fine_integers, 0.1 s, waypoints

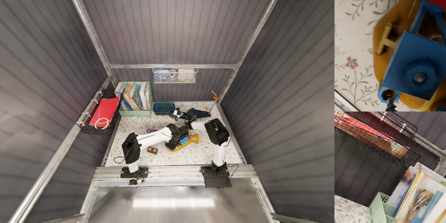R 380 49 264, 11 97 19, 84 -20 51, 22. L 152 15 133, 0 0 -100, 79 -61 0, 15. Camera -125 54 897, 63 0 -77, -1 -100 -1
38039,4856,26414,-8868,-13937,-18069,2237,15221,1460,13326,-28203,-13809,-11,1464

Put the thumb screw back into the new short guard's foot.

38034,4853,26465,-8837,-13958,-18022,2164,15179,1525,12095,-28295,-13745,13,0
